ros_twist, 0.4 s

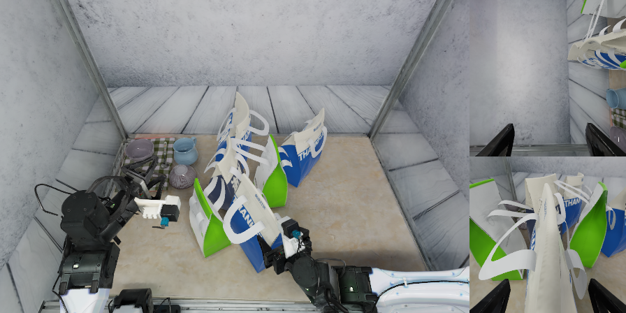R 167 -58 210, 86 44 -25, 45 -89 1, 83. L 240 233 383, 88 -48 0, 0 0 -100, 71. Camera -142 41 870, 66 1 -75, 1 -100 -1

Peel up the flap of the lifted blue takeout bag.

right_twist: {linear: {x: -0.001, y: 0.002, z: 0.001}, angular: {x: 0.01, y: 0.01, z: 0.01}}
right_gripper: {position: 0.083}
left_twist: {linear: {x: 0.000, y: 0.000, z: 0.000}, angular: {x: 0.00, y: 0.00, z: 0.00}}
left_gripper: {position: 0.070}
